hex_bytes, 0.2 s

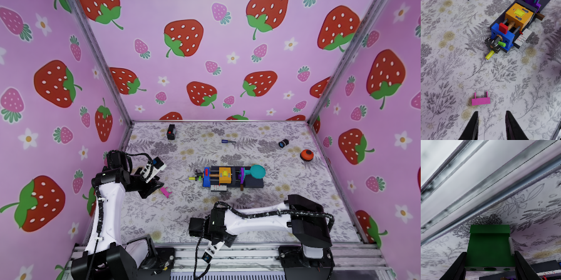R 57 832 208, 14 97 21, -82 -1 58, 52. L -207 699 360, 52 74 42, 62 1 -79, 30. Camera 883, 0 77 64, 100 0 0

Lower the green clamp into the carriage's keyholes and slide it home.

7F57ED80B81D7EC7F8E1C800800800800800800ABD
